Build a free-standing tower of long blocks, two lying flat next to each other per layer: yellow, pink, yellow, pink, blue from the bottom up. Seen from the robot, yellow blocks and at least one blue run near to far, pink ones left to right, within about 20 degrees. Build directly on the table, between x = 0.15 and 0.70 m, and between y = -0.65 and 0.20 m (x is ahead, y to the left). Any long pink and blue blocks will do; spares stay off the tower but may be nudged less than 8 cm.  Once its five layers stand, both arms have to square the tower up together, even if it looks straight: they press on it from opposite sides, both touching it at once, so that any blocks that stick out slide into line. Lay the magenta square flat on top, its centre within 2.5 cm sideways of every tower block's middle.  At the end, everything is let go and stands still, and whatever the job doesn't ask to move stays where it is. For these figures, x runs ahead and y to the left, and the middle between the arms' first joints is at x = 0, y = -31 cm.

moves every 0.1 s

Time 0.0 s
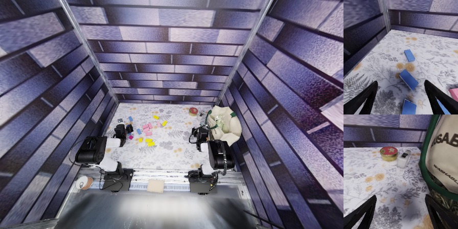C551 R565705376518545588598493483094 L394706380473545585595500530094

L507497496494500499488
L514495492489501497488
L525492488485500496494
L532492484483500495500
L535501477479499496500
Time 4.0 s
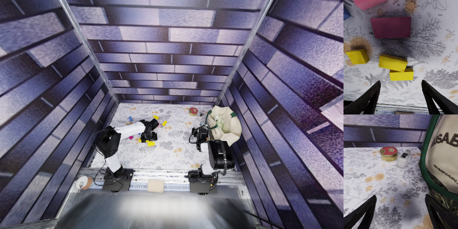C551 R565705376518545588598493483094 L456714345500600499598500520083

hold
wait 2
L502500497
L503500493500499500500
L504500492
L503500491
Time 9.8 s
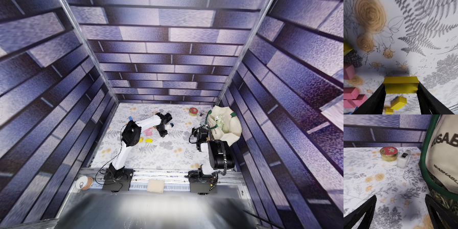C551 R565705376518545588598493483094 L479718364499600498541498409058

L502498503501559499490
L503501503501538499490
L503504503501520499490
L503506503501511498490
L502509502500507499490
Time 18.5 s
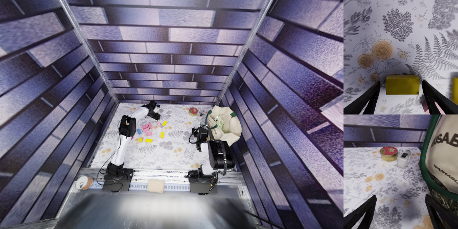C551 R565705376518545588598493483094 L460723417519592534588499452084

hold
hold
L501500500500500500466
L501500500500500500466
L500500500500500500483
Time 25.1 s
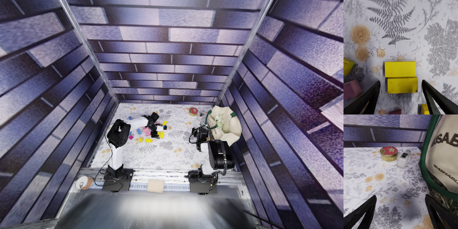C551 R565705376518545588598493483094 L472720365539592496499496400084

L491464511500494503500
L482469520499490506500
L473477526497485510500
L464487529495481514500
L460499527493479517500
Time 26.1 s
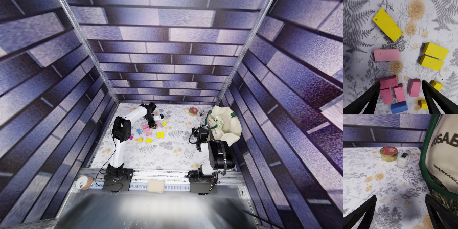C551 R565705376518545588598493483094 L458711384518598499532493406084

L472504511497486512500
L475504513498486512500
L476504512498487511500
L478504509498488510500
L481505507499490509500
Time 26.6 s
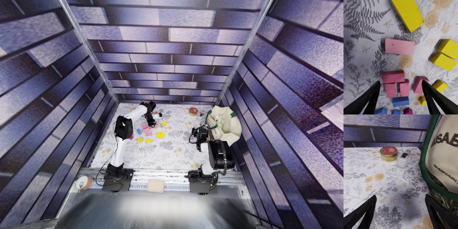C551 R565705376518545588598493483094 L453713388509600499543495410084

L483505506499490508500
L484506507500490508500
L484505508500490508500
L484505508500491508500
L485503506500492507500
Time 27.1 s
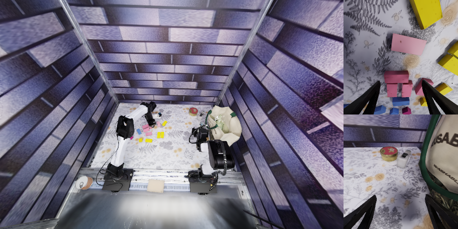C551 R565705376518545588598493483094 L451715389504600498550497413084

L487501504501494505500
L488500503501495505500
L489499503501496504500
L489499503501496504500
L490499502501496504500
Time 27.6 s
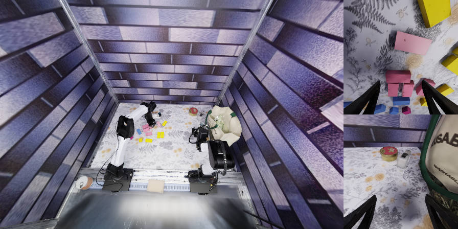C551 R565705376518545588598493483094 L450715390502600499552498415084

L491499502500497503500
L494499501
L497499500
hold
hold
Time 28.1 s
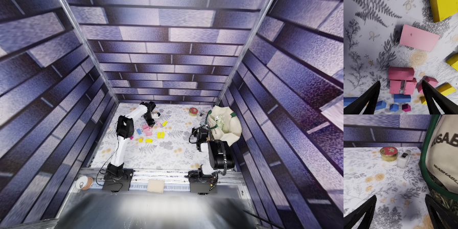C551 R565705376518545588598493483094 L448715390499600499554499416084

hold
hold
hold
hold
hold
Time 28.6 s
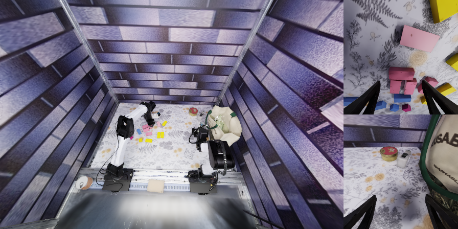C551 R565705376518545588598493483094 L448715390499600499554499416084

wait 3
L501506499500504500500
L500511499500507500500
L500515499500509500500
L499515498500507500500
L500514499500505499500
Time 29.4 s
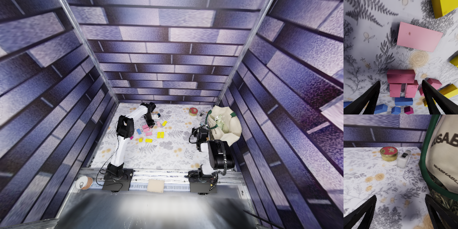C551 R565705376518545588598493483094 L448718390499600498550499414084

L500513500501504499500
L501512501501503499500
L501511500
L501510501
L500512500
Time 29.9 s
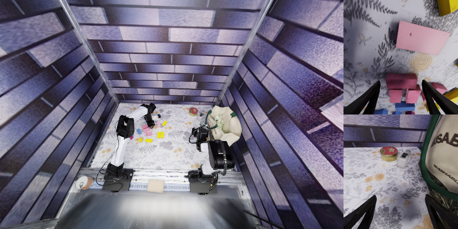C551 R565705376518545588598493483094 L448721390499600499549500413084

L500511499
L500509498
L500508498
L500506498
L500506498
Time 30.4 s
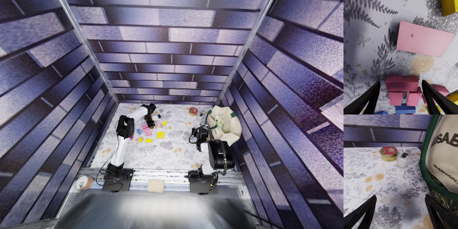C551 R565705376518545588598493483094 L448722391500600500549500413084

L500506498
L500505498
L500503499
hold
hold
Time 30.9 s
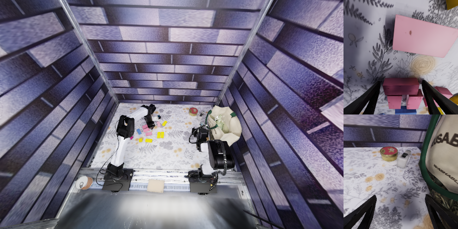C551 R565705376518545588598493483094 L448723390499600499548499412084

hold
hold
hold
L500499500500500500466
L500499500500500500466
L500499500500500500483
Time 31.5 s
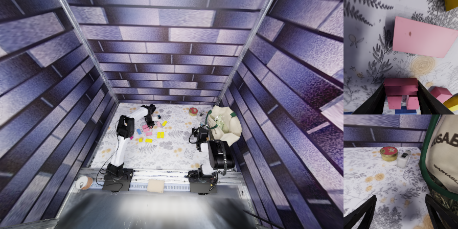C551 R565705376518545588598493483094 L448723390500600499548499412058

L500499500500500500493
L500499500500500500493
L500499500500500500493
L500489500500500500460
L500479500
L500468501
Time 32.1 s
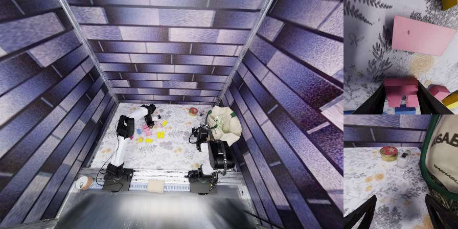C551 R565705376518545588598493483094 L448722390500600498548499412058

L500460502
L510466493500493500490
L519474483499487500490
L526481476499479501490
L534480474501475500490
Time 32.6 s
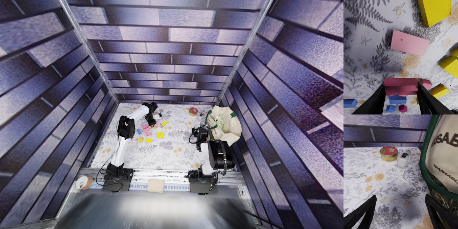C551 R565705376518545588598493483094 L453716387499600497556498417058

L535479474502471500490
L532478476503468499490
L531480479503466499490
L531482479503466499490
L532485479503466499490
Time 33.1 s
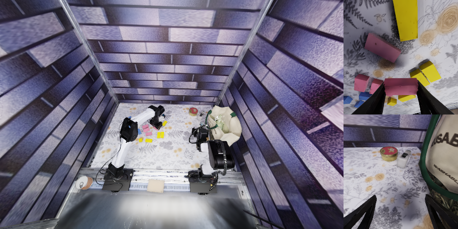C551 R565705376518545588598493483094 L467714377498600497580499440058

L530487480503468499490
L521486486503474499490
L516489491504475499490
L513493494504477499490
L512495495504478499490
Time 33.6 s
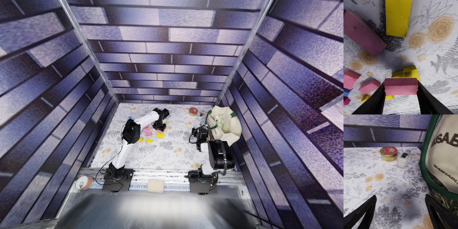C551 R565705376518545588598493483094 L474716371498600495594501465058

L509492498505484499490
L508490500505476499490
L505488502505467499490
L503491503504471499490
L502494503504480499490
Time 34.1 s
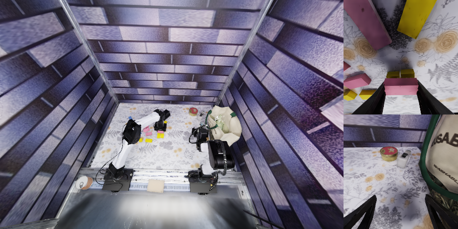C551 R565705376518545588598493483094 L477717370498600496600501492058

L502497502504489499490
L501497502504494499490
L502497503504496499490
L503496504504497499490
L503494504504498499490
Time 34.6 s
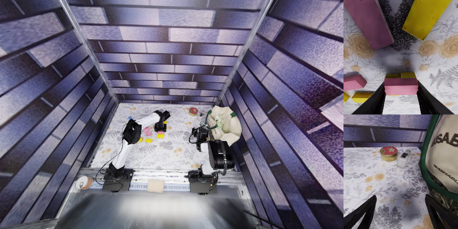C551 R565705376518545588598493483094 L477720370499600496600501498058

L502494503504498499490
L501494501503498500490
L501493501503498500490
L501493501503498500490
L501492501503498500490
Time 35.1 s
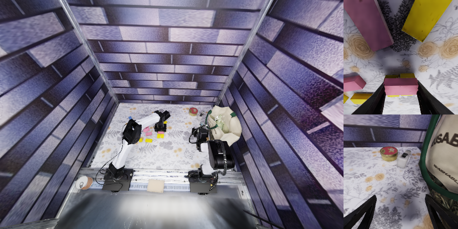C551 R565705376518545588598493483094 L477720370499600497600501499058

L501493501503499500490
L501493502
L501493502
L500494502
L499495502
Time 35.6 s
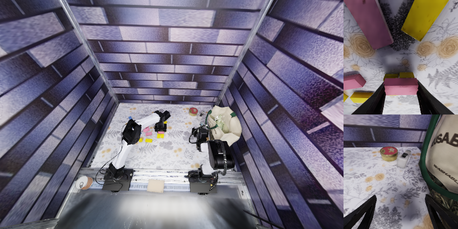C551 R565705376518545588598493483094 L477719370499600499600501499058

L499497502
L499499501
hold
hold
L498503499499499500504
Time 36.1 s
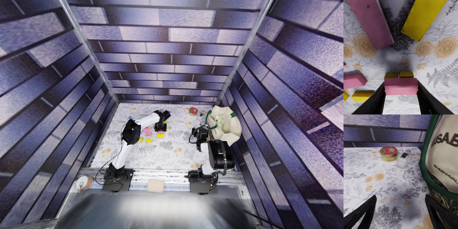C551 R565705376518545588598493483094 L477718371499600500600501499058

L497506498
L497505498500499500527
L499503499500499500527
L501498501501500499517
L501496502
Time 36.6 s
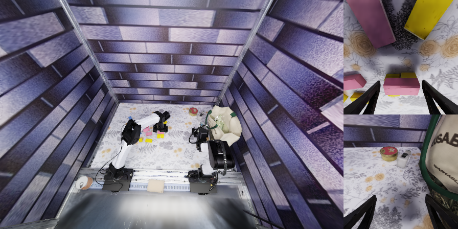C551 R565705376518545588598493483094 L476720370499600499600501499084

L500487502
L500480501
L500471501
L500463501
L486468498499497500500
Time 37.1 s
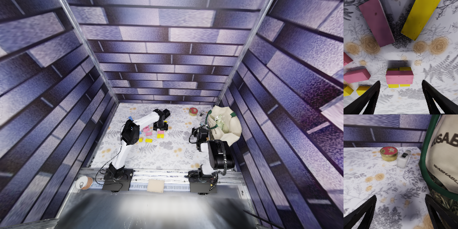C551 R565705376518545588598493483094 L477712371501600501600499499084

L470476494498494501500
L457487491497492501500
L450495492497491502500
L452502494498491501500
L460505497500493500500
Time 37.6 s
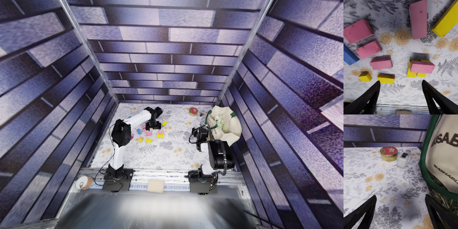C551 R565705376518545588598493483094 L461707368499600498599502510084

L474505500501495499500
L480507503501496499500
L484510503502497499500
L482512501501497499500
L483510501
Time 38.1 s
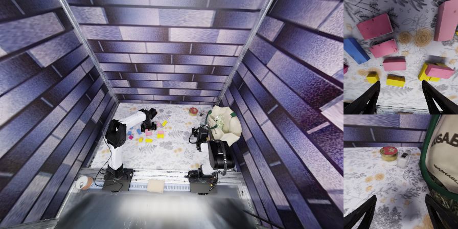C551 R565705376518545588598493483094 L452710366499600498598502517084

L490506504
L495506504501499499500
L497508503
L496510502500499499500
L495512501500498500500
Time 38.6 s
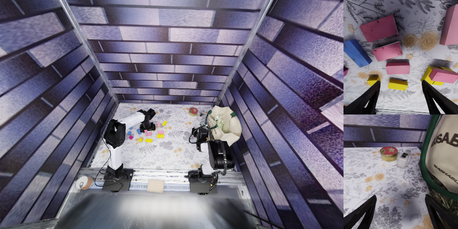C551 R565705376518545588598493483094 L450712367499600499598501519084

L495512501500497500500
L496511502500497500500
L496508502
L497506503
L497505501
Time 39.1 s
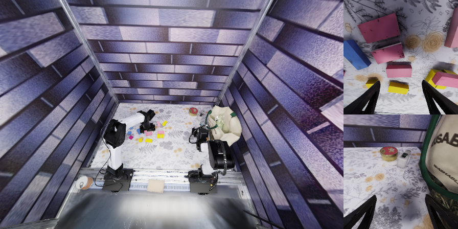C551 R565705376518545588598493483094 L449714367500600500598500520084

L497505501
L497505500
L497505500
L497504500
L498504500
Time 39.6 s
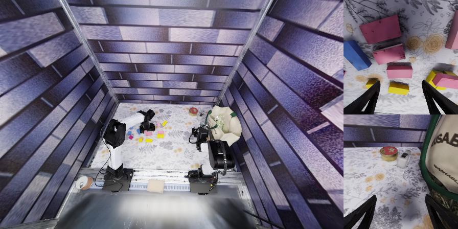C551 R565705376518545588598493483094 L449715368500600500598500522084

L499504499
L499504499
L500503499
L500503499
L500503499
L500503499
L500503499
L500502500
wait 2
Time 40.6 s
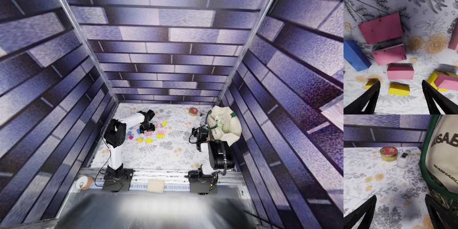C551 R565705376518545588598493483094 L448716367499600499598501522084

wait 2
L500505500
L499510500
L498514500
L498512499
L499510501
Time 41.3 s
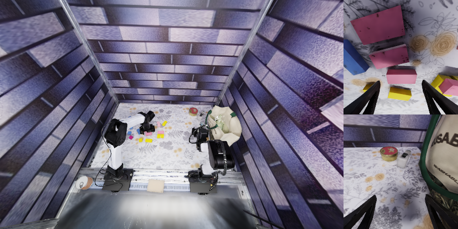C551 R565705376518545588598493483094 L448719367499600499598501522084

L500508502
L500509502
L500509500
L500509500
L500508500
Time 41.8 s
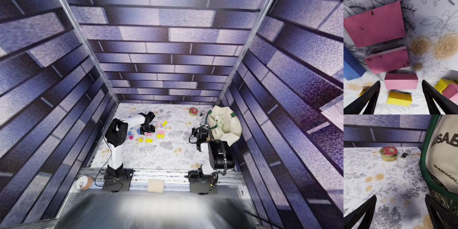C551 R565705376518545588598493483094 L448722367499600499598501522084

L500506501
L500504500
L500503500
L500502500
L499502499
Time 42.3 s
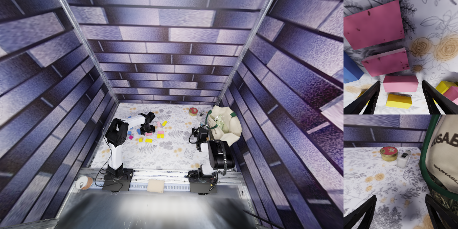C551 R565705376518545588598493483094 L448722367500600500598500522084

L499502499
hold
hold
hold
hold
L500500500500500499466
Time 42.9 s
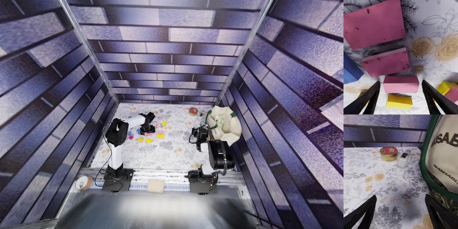C551 R565705376518545588598493483094 L448723367500600500598501522076

L500500500500500499466
L500500500500500500483
L501499500500501500493
L501499500500501500493
L501499500500501500493
L501489500500501500460
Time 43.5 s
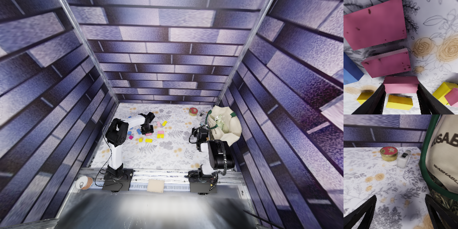C551 R565705376518545588598493483094 L448723367500600500597501522058

L501479500
L501468500
L501459502
L514460498502503499490
L526462493502505499490
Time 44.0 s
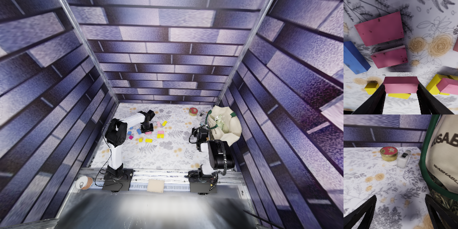C551 R565705376518545588598493483094 L449717368499600498598502521058

L535468488501507499490
L542472485501508499490
L541476485501507499490
L539481486500506499490
L539487486499505500490
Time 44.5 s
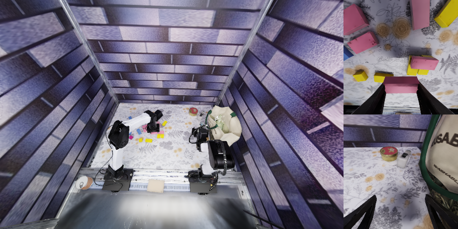C551 R565705376518545588598493483094 L465708363500600501600500508058

L539493486499505500490
L534502486498505501490
L528507488498506501490
L516512493499503500490
L508514497
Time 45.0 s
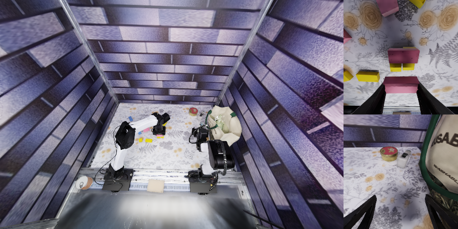C551 R565705376518545588598493483094 L475711358499600499600501499058

L505509499
L504510500
L504511502
L504510501
L504509503
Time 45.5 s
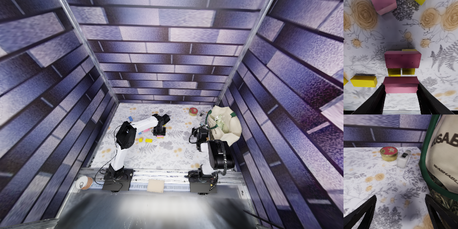C551 R565705376518545588598493483094 L476715359499600500600501499058

L503507504
L503506505
L503504507
L503503509
L503501510
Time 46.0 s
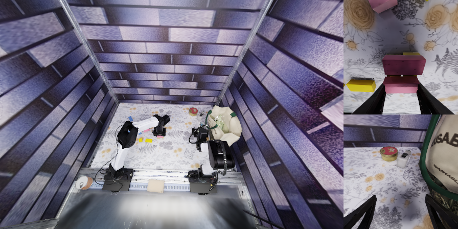C551 R565705376518545588598493483094 L476718359498600498600502500058

L505498509
L505496507
L506496505
L505496505
L505496505
L505496505
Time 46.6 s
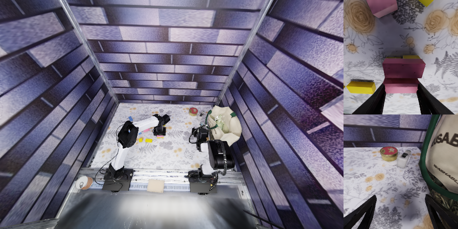C551 R565705376518545588598493483094 L476718361499600499600501500058

L504496504
L503498502
hold
hold
hold
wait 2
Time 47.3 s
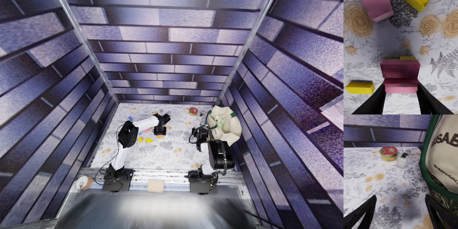C551 R565705376518545588598493483094 L477717361500600499600500500058

L499503502500500500504
L497506504
L498506504
L498504502
L500502500500501500527
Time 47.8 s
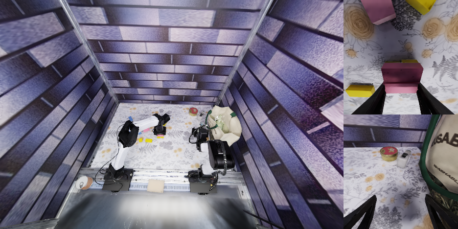C551 R565705376518545588598493483094 L476719363500600499600500500063

L500500499500501500527
L500499499500501500516
L500498499
L500490499
L500481499
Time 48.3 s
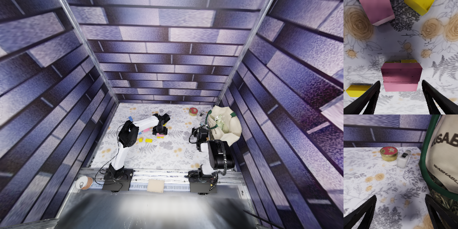C551 R565705376518545588598493483094 L477718363500600500600500499084

L500471499
L498465497
L499471507503505499468
L500479517506509498468
L501487528509513497484
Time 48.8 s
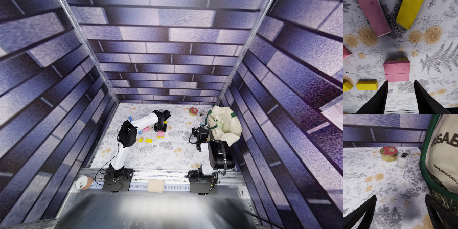C551 R565705376518545588598493483094 L478710367503600503600497494052

L503491535511515497500
L505497540513516497500
L507502540514517498500
L508504541515517498500
L509503541515517498500
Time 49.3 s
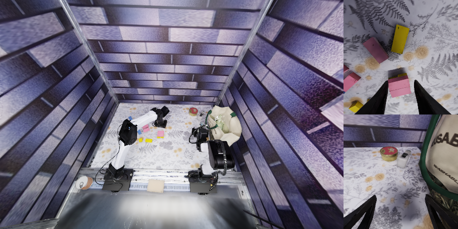C551 R565705376518545588598493483094 L480710380510598514597494476052

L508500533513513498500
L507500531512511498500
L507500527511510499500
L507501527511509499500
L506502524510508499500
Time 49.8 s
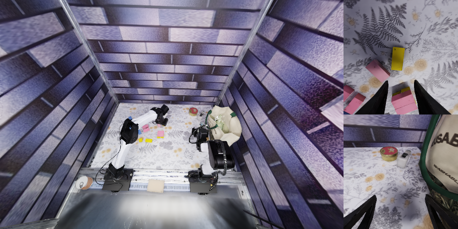C551 R565705376518545588598493483094 L482711389515596523593495462052

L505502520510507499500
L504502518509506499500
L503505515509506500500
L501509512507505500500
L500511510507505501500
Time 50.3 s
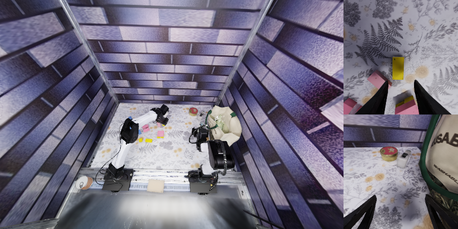C551 R565705376518545588598493483094 L483713393518594529589497455052

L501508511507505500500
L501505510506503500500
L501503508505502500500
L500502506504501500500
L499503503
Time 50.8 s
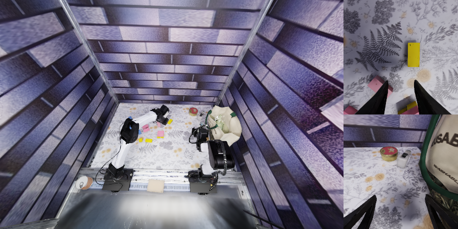C551 R565705376518545588598493483094 L484714395520592532587498451052

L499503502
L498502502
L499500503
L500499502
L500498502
